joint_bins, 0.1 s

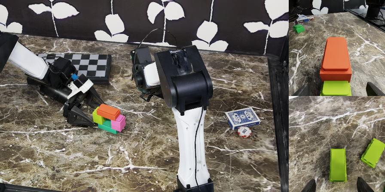R joints 29 109 63 -7 34 39, 442 -182 62, 70 -27 -66, -39 -92 -4, 56. L joints -21 125 69 -22 73 76, 304 19 44, -28 -92 -26, -96 29 1, 75. Camera -565 -276 937, 73 12 -67, 16 -99 0

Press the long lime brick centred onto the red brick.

128 128 128 128 128 127 153 128 128 128 128 128 128 208
